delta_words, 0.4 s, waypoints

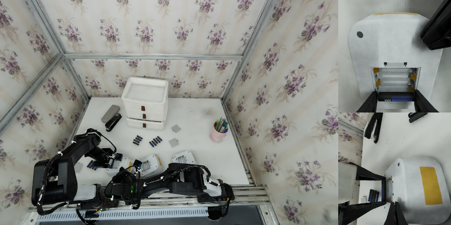R -230 817 270, -44 47 77, 63 77 -11, 0. L -300 838 311, 34 94 -3, -11 1 -99, 44. Camera 882, 3 77 64, 100 -3 0

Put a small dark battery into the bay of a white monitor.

R right 0 tipaway 0 L right 0 open 12
